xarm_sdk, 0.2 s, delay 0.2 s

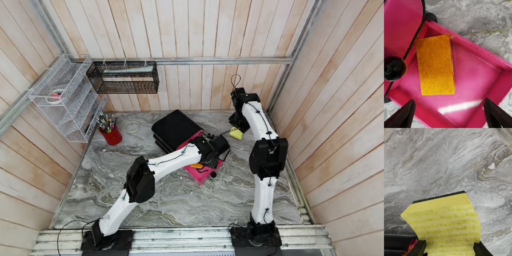R 456 -298 171, 21 -17 -96, -74 -67 -4, 48. L 324 -105 99, 43 1 -90, -27 -95 -14, 85. Camera -123 -49 880, 64 0 -77, -2 -100 -1
right.set_servo_cartesian([455.6, -297.8, 171.5, -177.3, -15.5, -48.7])
right.set_gripper_position(431)
left.set_servo_cartesian([324.2, -105.0, 99.3, -170.9, -24.1, -19.8])
left.set_gripper_position(765)

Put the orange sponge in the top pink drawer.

right.set_servo_cartesian([455.7, -297.9, 171.7, -177.4, -15.6, -48.7])
right.set_gripper_position(403)
left.set_servo_cartesian([323.7, -104.5, 102.1, -171.3, -24.2, -19.6])
left.set_gripper_position(769)
